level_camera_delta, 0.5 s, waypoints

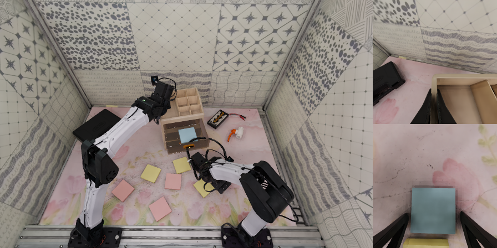R 163 854 361, 39 87 31, 62 0 -78, 93. L -133 600 645, -19 52 83, 98 1 22, 9. Camera 872, 1 77 64, 100 -1 0

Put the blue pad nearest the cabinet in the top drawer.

R501500502500500500501 L503499499500501500494
